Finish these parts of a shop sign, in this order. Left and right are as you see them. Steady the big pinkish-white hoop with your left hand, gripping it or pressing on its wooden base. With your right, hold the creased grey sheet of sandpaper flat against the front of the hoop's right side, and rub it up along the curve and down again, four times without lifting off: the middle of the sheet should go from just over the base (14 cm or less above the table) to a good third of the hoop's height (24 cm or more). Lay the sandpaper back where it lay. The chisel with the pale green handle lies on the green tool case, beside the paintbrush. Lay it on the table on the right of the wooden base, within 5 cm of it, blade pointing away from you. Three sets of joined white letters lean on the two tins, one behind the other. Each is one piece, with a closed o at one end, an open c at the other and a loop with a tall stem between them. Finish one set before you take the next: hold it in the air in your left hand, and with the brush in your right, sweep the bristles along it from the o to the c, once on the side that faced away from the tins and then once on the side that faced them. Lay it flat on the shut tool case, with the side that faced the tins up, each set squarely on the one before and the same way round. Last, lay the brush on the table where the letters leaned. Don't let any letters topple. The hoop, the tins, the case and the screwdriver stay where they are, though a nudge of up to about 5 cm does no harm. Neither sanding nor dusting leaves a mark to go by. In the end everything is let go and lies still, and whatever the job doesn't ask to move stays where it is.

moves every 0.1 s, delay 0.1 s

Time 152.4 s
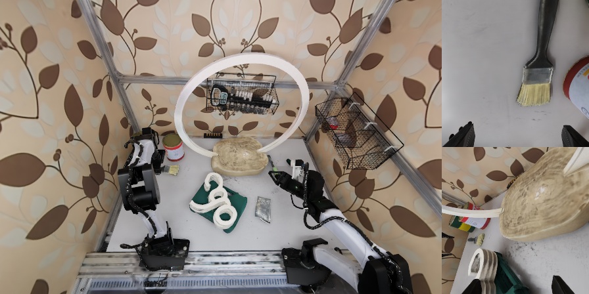C549 R568679366446537576568572514059 L428698384499598520501480598074

L505501489499502498500
L505500492
L505499493
L505499493
L504498495
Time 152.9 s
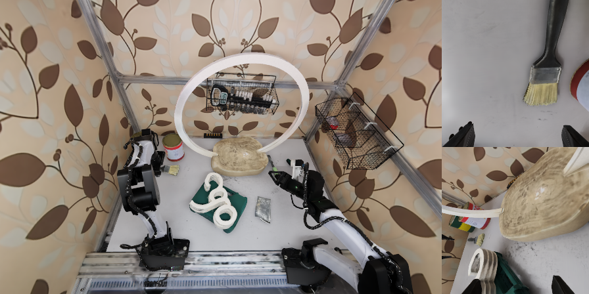C549 R568679366446537576568572514059 L428699382500598519501481598074

L503498497
L501499499
hold
hold
hold
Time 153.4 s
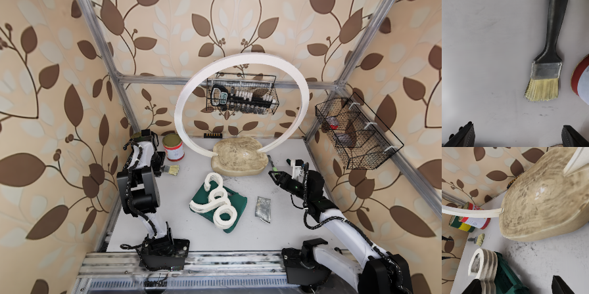C549 R568679366446537576568572514059 L429698381501598520502480598074

hold
hold
hold
hold
hold
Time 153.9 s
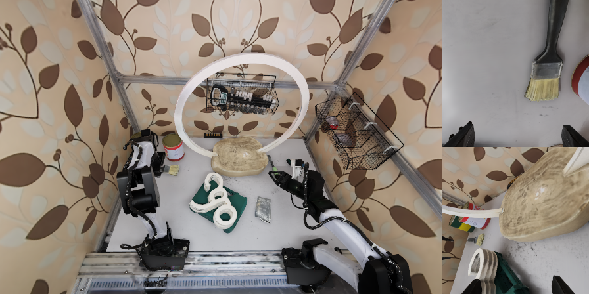C549 R568679366446537576568572514059 L429698381501598519502481598074

hold
hold
hold
hold
hold
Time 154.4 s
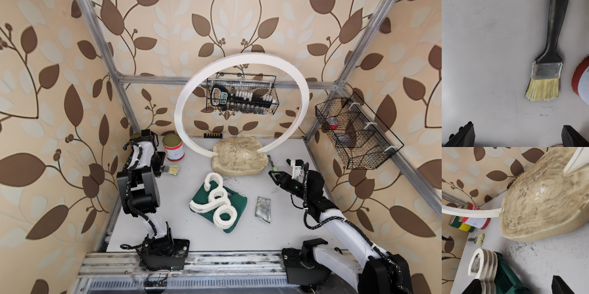C549 R568679366446537576568572514059 L429698381501598519502481598074

done
